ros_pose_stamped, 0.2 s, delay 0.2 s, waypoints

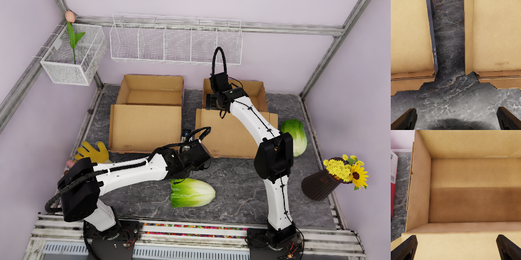R 522 -92 164, 60 -2 -80, -1 -100 1, 91. L 270 40 132, 65 -4 -76, -4 -100 3, 92. Camera -118 4 908, 55 1 -83, 5 -100 2
right_pose: {position: {x: 0.5219, y: -0.0924, z: 0.1640}, orientation: {x: 0.949, y: -0.004, z: 0.316, w: 0.007}}
right_gripper: {position: 0.0914}
left_pose: {position: {x: 0.2695, y: 0.0396, z: 0.1317}, orientation: {x: 0.939, y: -0.013, z: 0.344, w: 0.019}}
left_gripper: {position: 0.0916}

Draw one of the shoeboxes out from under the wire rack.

right_pose: {position: {x: 0.5512, y: -0.1068, z: 0.1588}, orientation: {x: 0.947, y: 0.002, z: 0.320, w: -0.002}}
left_pose: {position: {x: 0.2599, y: 0.0085, z: 0.1296}, orientation: {x: 0.939, y: 0.000, z: 0.343, w: 0.003}}
